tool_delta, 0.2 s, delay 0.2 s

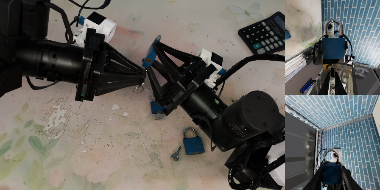R 16 410 353, -68 -32 66, -43 90 0, 37. L -15 398 303, 96 28 -1, 28 -96 6, 9. Camera 716, -1 83 56, 100 1 0

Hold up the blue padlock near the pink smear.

R498494502502498500463 L501507499499499502493
